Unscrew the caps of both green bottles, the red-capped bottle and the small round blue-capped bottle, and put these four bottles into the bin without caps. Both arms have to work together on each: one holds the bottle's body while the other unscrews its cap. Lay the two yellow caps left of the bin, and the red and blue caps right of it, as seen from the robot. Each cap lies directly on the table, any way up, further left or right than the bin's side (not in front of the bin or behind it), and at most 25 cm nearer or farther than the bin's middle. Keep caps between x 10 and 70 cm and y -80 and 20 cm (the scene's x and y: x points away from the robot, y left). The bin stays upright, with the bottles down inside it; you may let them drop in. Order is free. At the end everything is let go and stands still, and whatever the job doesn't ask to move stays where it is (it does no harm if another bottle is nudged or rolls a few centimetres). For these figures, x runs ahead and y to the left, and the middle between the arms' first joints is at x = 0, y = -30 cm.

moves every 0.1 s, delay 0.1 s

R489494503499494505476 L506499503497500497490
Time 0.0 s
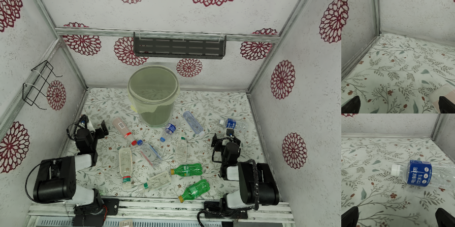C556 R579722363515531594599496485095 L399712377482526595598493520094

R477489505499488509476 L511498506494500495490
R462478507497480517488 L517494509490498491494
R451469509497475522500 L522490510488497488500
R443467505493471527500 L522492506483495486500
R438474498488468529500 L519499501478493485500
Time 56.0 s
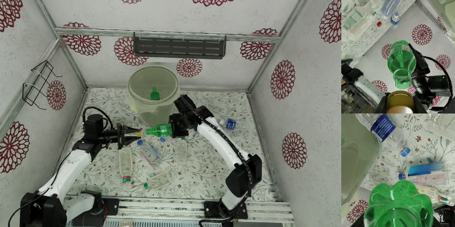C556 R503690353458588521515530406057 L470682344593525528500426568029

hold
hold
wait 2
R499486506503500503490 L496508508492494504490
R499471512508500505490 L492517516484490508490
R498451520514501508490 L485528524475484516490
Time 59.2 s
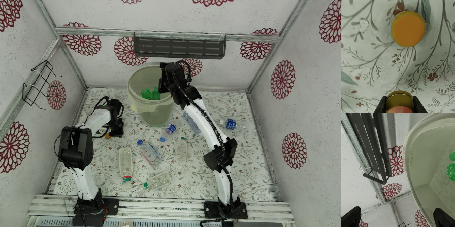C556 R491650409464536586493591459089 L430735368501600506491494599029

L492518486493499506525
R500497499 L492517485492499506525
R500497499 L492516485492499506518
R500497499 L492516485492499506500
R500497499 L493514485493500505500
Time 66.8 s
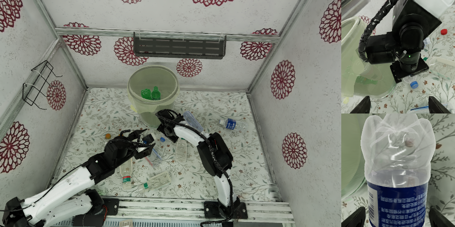C556 R499734372489592536580530448078 L483680340564536568550548428069

R501500505
R502500504
R502500503
R502501502
hold
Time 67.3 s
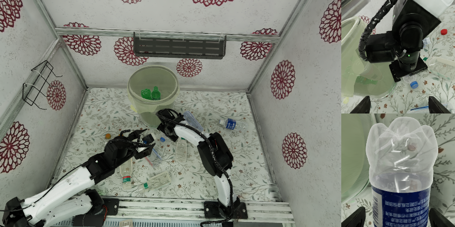C556 R500734373488592538579531448078 L483680340564536568550548428069

hold
hold
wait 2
R501501499499500500460
R500501499499500500460
R500500499499500500479
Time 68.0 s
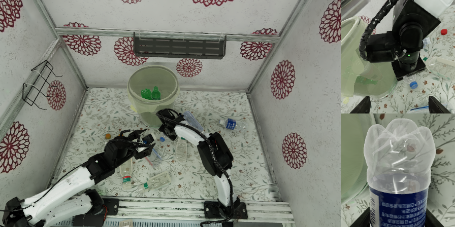C556 R500734373489592538579531448056 L483680340564536568550548428069

R500500499499500500481
R500500499499500500481
R500500499499500500481
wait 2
R500498498
R501496498
R502486495
R503477493
R505462489 L505503505
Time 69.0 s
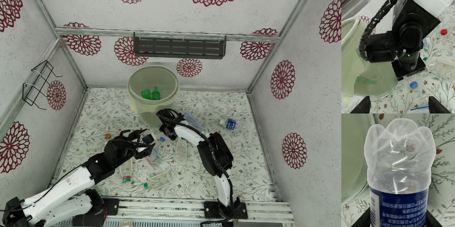C556 R500734372489592537580530448056 L483680340564536568550548428069

R506447486 L509505510
R508430485500501506490 L514508517
R508418486500503511490 L517507521
R508418489495508518490 L519504524502500497500
R509425488490512522490 L520502524503500496500
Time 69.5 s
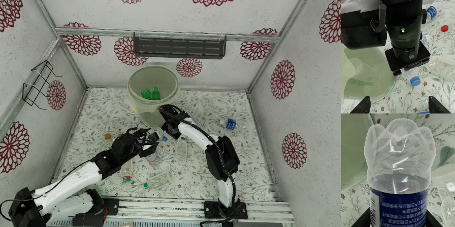C556 R505714368486594532575531442056 L490686346563540567548547426069

R504439492486514525490 L517499522503500496500
R499449492484515526490 L515498520503500496500
R494463491488510520490 L509495514503500496500
R491474490493505514490 L504494509503500496500
R491483490497501508490 L501494505502500497500
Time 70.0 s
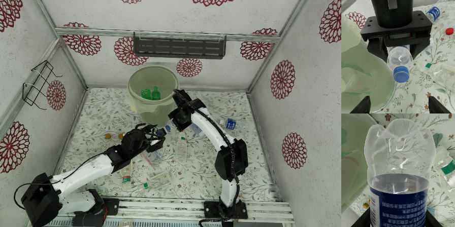C556 R508702369471593523557536426056 L494688351564538567549547427069

R492485493499500506490 L500495504
R492485496501499505490 L499497503
R492485497502499505490 L499498503
R494485499503499504490 L500498502
R495487499503500503490
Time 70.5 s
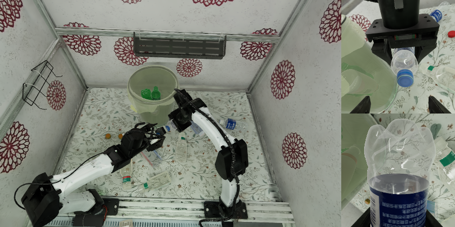C556 R507702367468593520556535425056 L494686352564536568550547428069

R496487500504500502490
R497489500503499502490
R498493501503499501490
R499498502
hold
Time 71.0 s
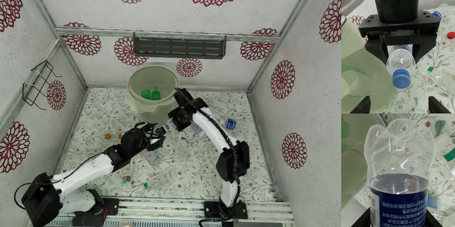C556 R506698367466591523555539426056 L494686351564536568550547427069

R500503501
R500503500
R500503500
R501502499
R501503500
R501503499
R501503499
R501503499
R501503499 L501502502
R501503499 L503503505
R501502499 L506505508
L508505510
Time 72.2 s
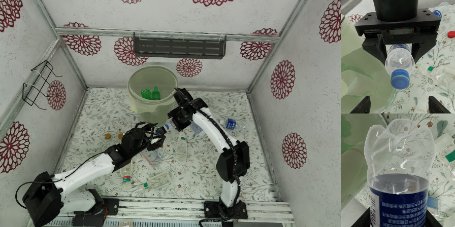C556 R506698367466591523555539426056 L495688353564537568550547427069

L510504511
L511503511
L511502511
L511501511
L509501510
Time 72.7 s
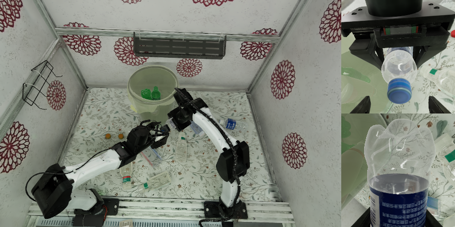C556 R506698367466591523555539426056 L499691357564538568550547427069

L508501509
L505499505
L503498502
L502497500
L502497500
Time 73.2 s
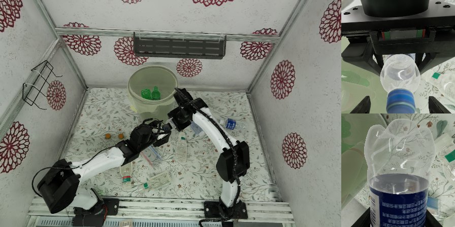C556 R506698367466591523555539426056 L501692359564537568550547427069

L501498500
L501498500
hold
hold
hold
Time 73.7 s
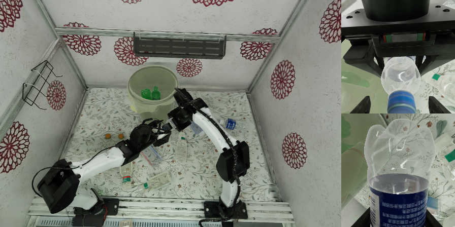C556 R506699367466591523555539426056 L501691359564536568550547427069

hold
hold
L500500500500500500460
L500500500500500500460
L500500500500500500463
L500500500500500500483
